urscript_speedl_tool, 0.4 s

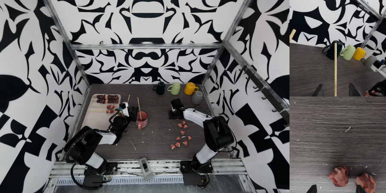R 236 864 489, -3 91 41, 100 0 8, 52. L -59 731 473, 49 1 87, 79 -43 -44, 36. Camera 909, 1 78 62, 100 -1 0

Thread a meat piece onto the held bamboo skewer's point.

speedl(in_tool([-0.009, 0.007, 0.032, 0.00, 0.00, 0.00]), a=5) # right
rq_move(133) # right
speedl(in_tool([0.006, -0.002, 0.046, -0.01, 0.00, 0.00]), a=5) # left
rq_move(173) # left
